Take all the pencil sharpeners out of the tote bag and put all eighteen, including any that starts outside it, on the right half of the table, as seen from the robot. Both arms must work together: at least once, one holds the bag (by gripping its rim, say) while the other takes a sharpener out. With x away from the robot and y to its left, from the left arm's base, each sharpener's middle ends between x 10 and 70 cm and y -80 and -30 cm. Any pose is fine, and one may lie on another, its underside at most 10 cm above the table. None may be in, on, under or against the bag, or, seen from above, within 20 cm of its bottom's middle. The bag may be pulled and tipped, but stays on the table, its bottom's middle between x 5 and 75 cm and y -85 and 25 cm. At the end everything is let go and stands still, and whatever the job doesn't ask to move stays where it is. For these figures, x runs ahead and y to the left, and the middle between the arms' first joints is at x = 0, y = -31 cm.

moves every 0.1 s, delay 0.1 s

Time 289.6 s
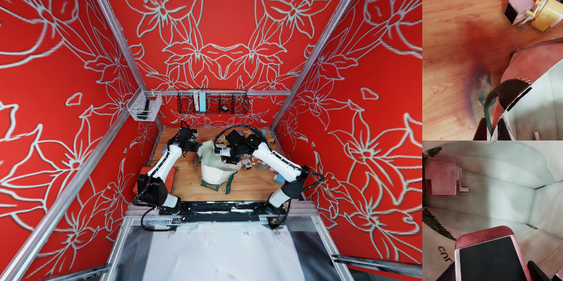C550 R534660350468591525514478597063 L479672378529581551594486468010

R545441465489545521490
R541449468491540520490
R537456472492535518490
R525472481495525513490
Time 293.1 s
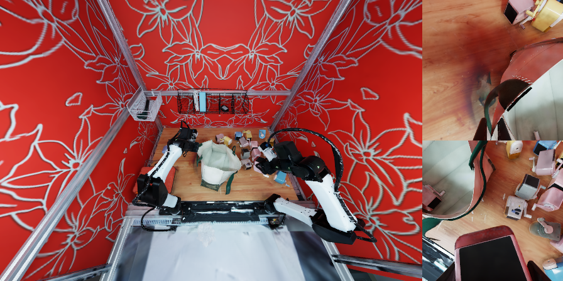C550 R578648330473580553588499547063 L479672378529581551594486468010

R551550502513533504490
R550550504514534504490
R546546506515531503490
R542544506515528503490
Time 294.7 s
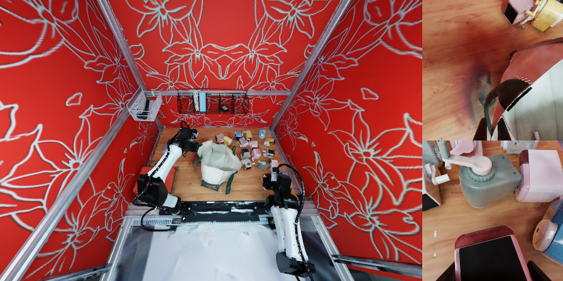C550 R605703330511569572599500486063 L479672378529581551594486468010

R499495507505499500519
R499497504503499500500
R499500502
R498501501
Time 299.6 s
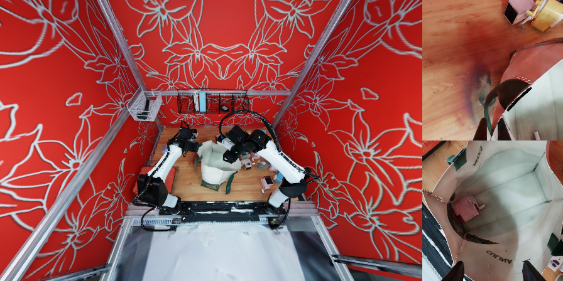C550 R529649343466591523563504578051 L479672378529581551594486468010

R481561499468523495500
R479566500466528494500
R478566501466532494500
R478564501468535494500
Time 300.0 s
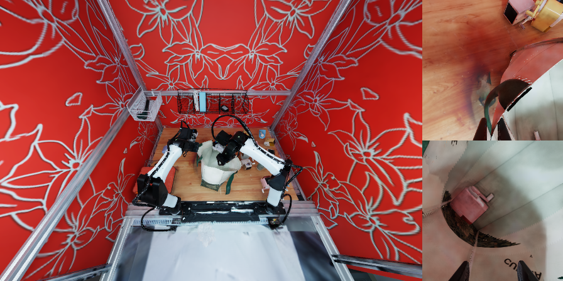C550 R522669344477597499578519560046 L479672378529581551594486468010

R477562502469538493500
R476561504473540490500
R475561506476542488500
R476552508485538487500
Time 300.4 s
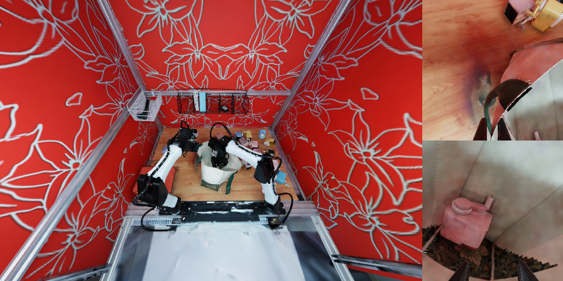C550 R515692344484596477595521523046 L479672378529581551594486468010

R477541509494533486500
R484519506499523491500
R491504503501514494500
R498496501501508497500
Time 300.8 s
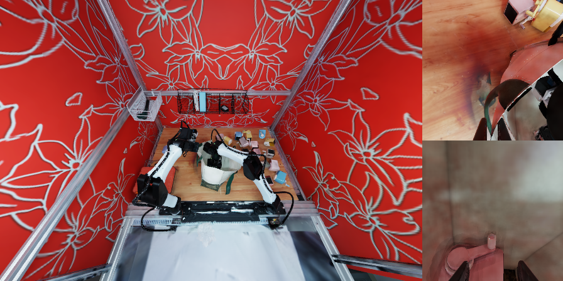C550 R508707347488595472599510493046 L479672378529581551594486468010

R501495502501505497500
R502495502501503498500
R502495502501502498500
R502496501
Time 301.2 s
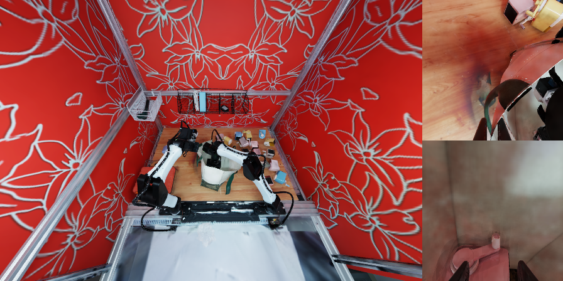C550 R507706347487595473599510488046 L479672378529581551594486468010

R503497500
R503500499
R503501498
R502501499
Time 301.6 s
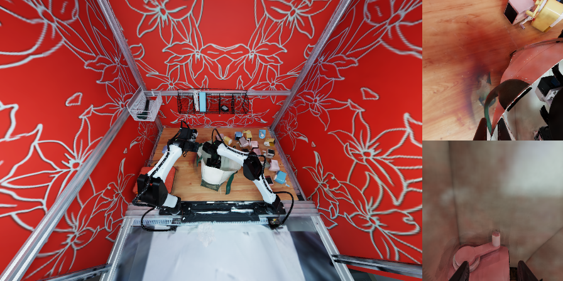C550 R507705347488596473599509487046 L479672378529581551594486468010

hold
hold
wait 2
R498509498498499498500
R497518495496499496500
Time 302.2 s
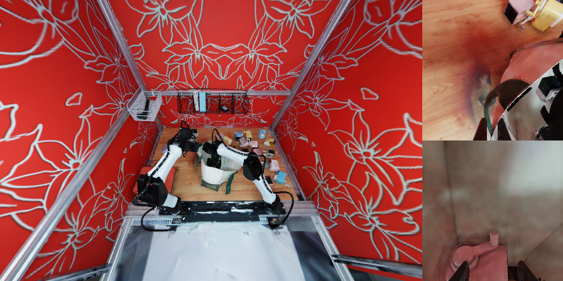C550 R508705347489596473599508487046 L479672378529581551594486468010

R497524493495499494500
R499526489495499494500
R499521488496500494500
R499517489496500495500
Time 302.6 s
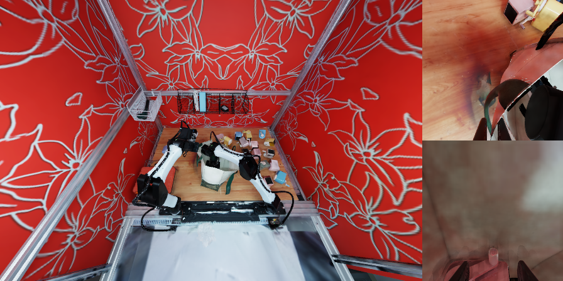C550 R507712346494595469599503488046 L479672378529581551594486468010

R500512492497501497500
R501507495498501498500
R501502497
R501501497
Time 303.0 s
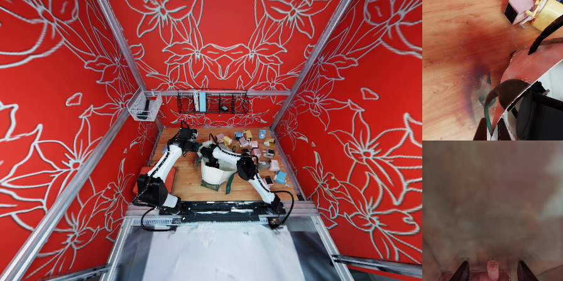C550 R506715344497594467599499488046 L479672378529581551594486468010

R501501497
R500501497
R501501498
R501501498
R501501498
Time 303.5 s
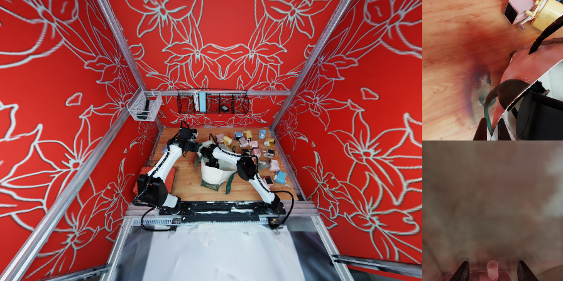C550 R506716344497594467599499487046 L479672378529581551594486468010

R501501498
R501501498
R501501498500500499460
R501501498500500499460
R502500499500499499476
R501500500500499499490
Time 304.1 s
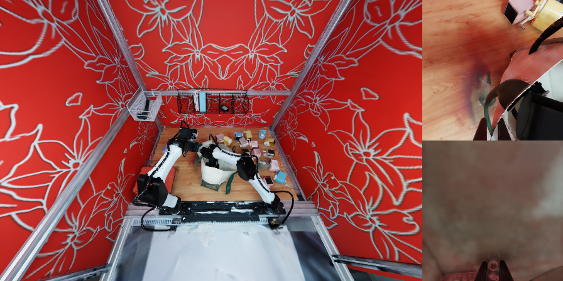C550 R506716343496594466599499487010 L479672378529581551594486468010

R501500500500499499491
R501500500500499499491
R505491505502493504491
R509482510503486508491
R513469516507476512491
R515457520509469516491
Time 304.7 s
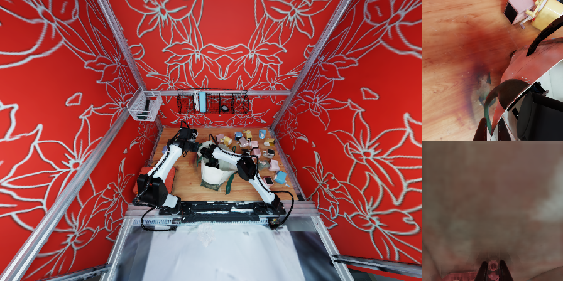C550 R508716344498594467600500494010 L479672378529581551594486468010

R517443524515462518491
R518433525520457518491
R521425523526454515491
R522422522529453512491
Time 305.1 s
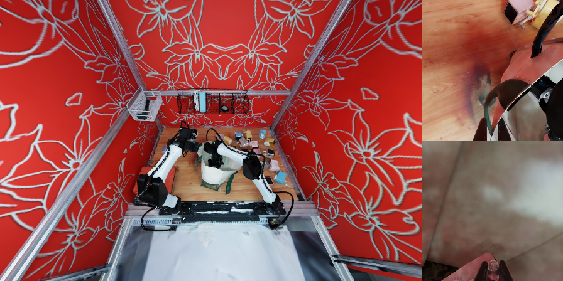C550 R513707349496597475597510523010 L479672378529581551594486468010

R526420520531458509491
R528418520532464507491
R531418516531473507491
R531416514531480508491
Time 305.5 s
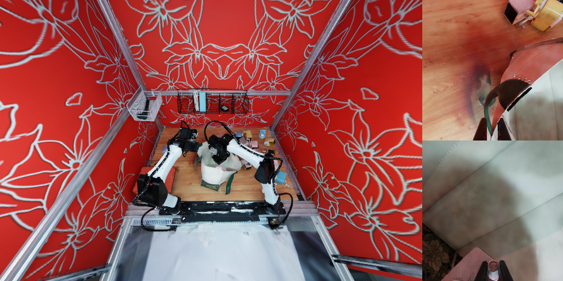C550 R520686354493600500577506563010 L479672378529581551594486468010

R533418507528487510491
R533419501526492512491
R533423491521496514491
R533426483518499516491
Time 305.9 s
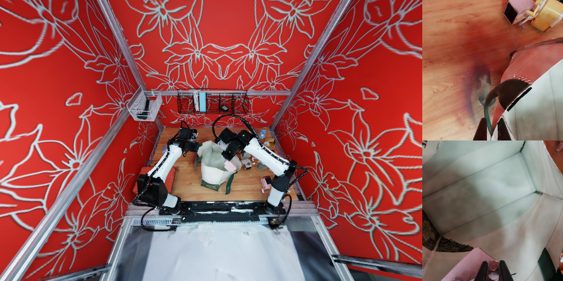C550 R533661353483595526566492575010 L479672378529581551594486468010

R533433472513500518491
R534438464509500519491
R529447464506500519491
R523455466504500519491
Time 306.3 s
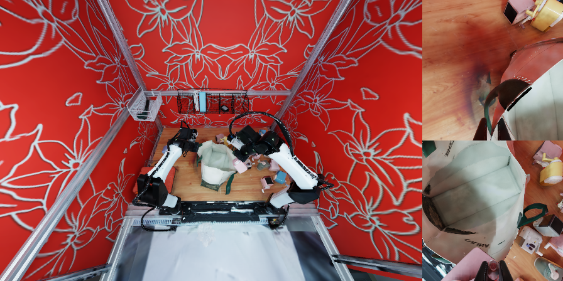C550 R545643343470588537566491574010 L479672378529581551594486468010

R511470479502500515491
R501481491501500511491
R495488500501500509491
R492489504502500508491
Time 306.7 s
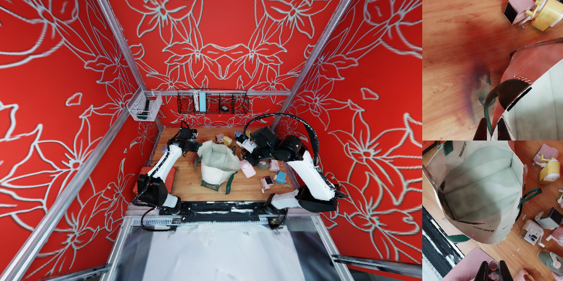C550 R551636335464585538567495574010 L479672378529581551594486468010

R492488504502501508491
R492487505503501508491
R493487505503500508491
R493488505504500507491
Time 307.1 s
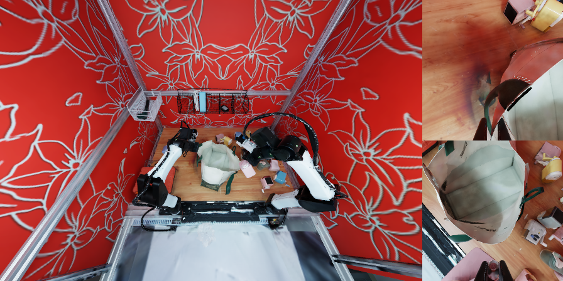C550 R551636335463585537567497574010 L479672378529581551594486468010

R495489503503500506491
R497491501503500504491
R499493499502500502491
R501495499
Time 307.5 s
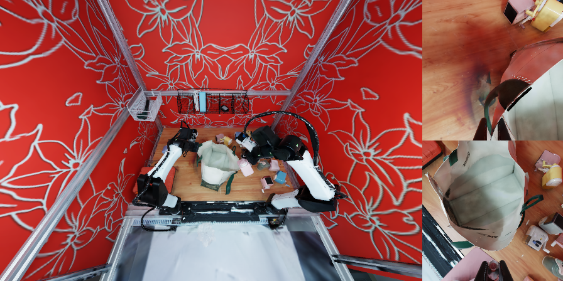C550 R549635337459583538567499574010 L479672378529581551594486468010

R502497499
R502499499
hold
hold
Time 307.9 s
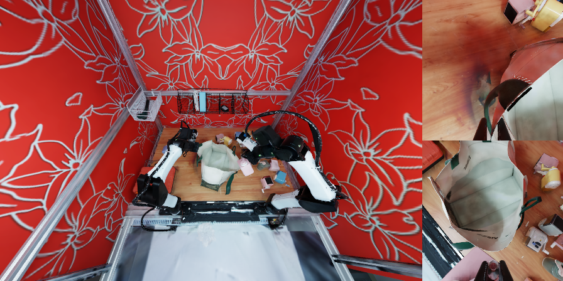C550 R549633336458582540568499574010 L479672378529581551594486468010

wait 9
R510510501500503499491 L497495502500499500491
R519519502499506499491 L494489503499498500491
R532536503502512501491 L487484505498497501491
R539544507506516504491 L480481508497495501491
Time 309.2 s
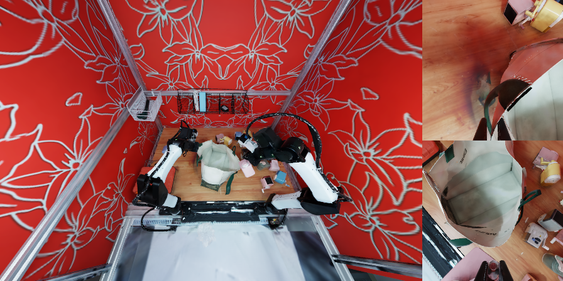C550 R553638336461583539570499571010 L479671378529581551594486468010

R541551509511518507491 L472488511496493501491
R539549515515519510491 L468493512496492501491
R536549519518520511491 L466496511497491500491
R534548522519520511491 L465496511498491500491
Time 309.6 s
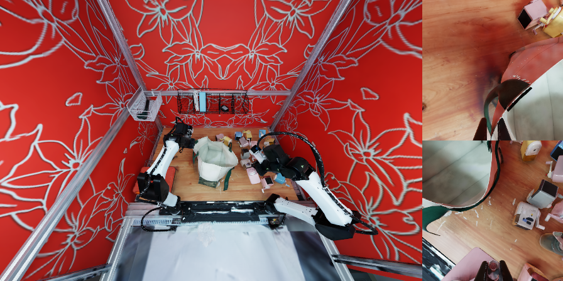C550 R569658333468580551583498556010 L470668382524583550596487476010

R529545522518516510491 L467495512499491500491
R525542522517513510491 L469494513500492499491
R513538522515505508491 L473494512500493499491
R501539520512497506491 L475494511501493499491
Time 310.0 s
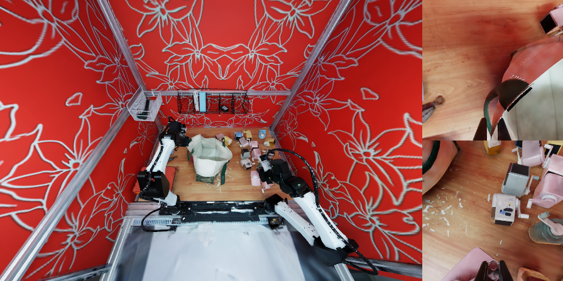C550 R581675335475571566593498537010 L460668385518584551598488485010

R491532518510490504491 L482493509501495499491
R486527517510487504491 L488494507501497498491
R486517516509488503491 L493499505
R487512514509490503491 L497504504
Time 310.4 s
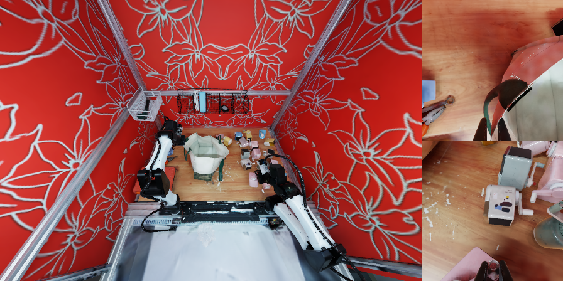C550 R583692339473568568593500537010 L454668388515584552599488491010

R489510513508492502491 L498510503
R492513511506494502491 L499515503
R494517510505495501491 L499512500
R495517509504496501491 L500507499
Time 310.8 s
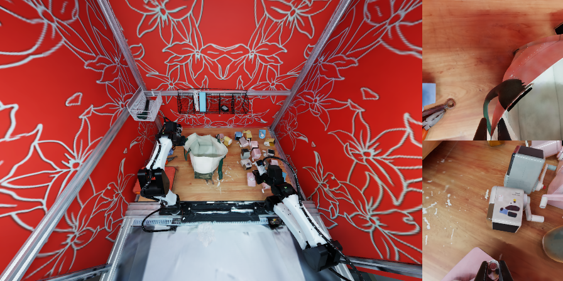C550 R581697341469565569591500541010 L453671389515583553599488491010

R496514507503497500491 L500502498
R498513503 L500502498
R500513499 L500502498
R500513498 L500502498
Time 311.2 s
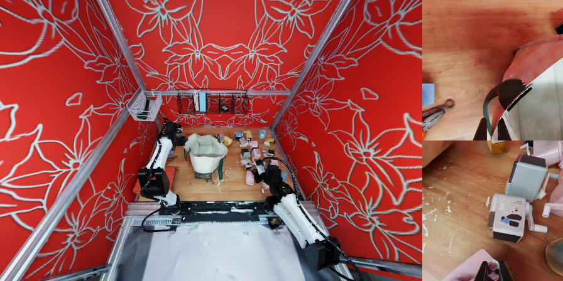C550 R580698344466560572590500543010 L453672389516583553599487491010

R501513497 L500502498
R501513497 L500501498
R501513497498498498491 L500501498
R501513496497499498491 L500500498
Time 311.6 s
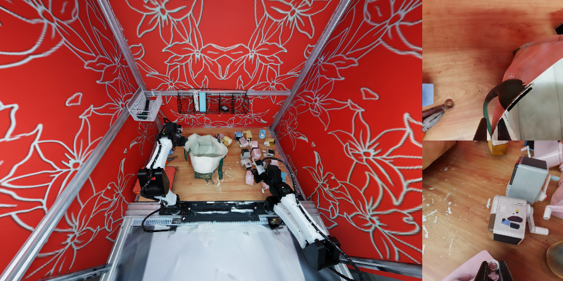C550 R580698345465559573590500543010 L453672389516583553599487491010

R502512495496500498491 L500500498
R503512495495501498491
R504511495495501498491
R504511495495501498491
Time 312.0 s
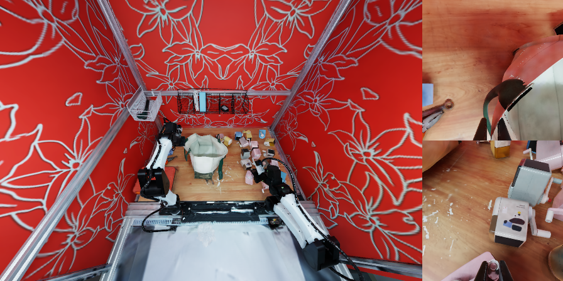C550 R579698345464558573589500545010 L453672389516583553599486491010

R504511495495501498491
R503511495495501498491
R503510495496501498491
R504510495496501498491
R504511494495501498491
R504510495495501498532 L500501499499500501533
